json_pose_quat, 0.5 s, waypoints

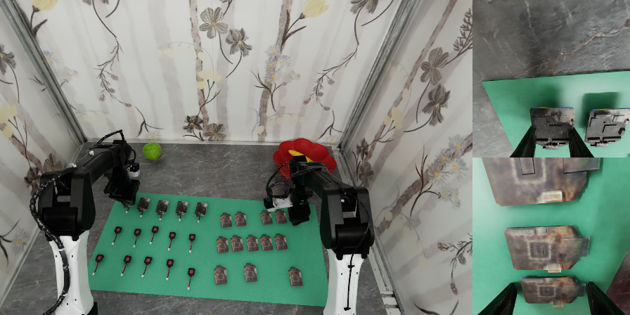R 411 -266 16, -1 -1 -100, 100 6 -1, 70. L 429 334 27, -4 -1 -100, -10 -100 1, 33. Camera -99 -41 874, 67 -1 -74, 3 -100 4
{"right": {"position": [0.411, -0.266, 0.016], "rotation": [0.002, -0.685, -0.729, 0.008], "gripper": 0.070}, "left": {"position": [0.429, 0.334, 0.027], "rotation": [0.005, 0.999, -0.049, -0.018], "gripper": 0.033}}

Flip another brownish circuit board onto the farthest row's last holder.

{"right": {"gripper": 0.069}, "left": {"position": [0.431, 0.332, 0.027], "rotation": [0.006, 0.999, -0.046, -0.011], "gripper": 0.022}}
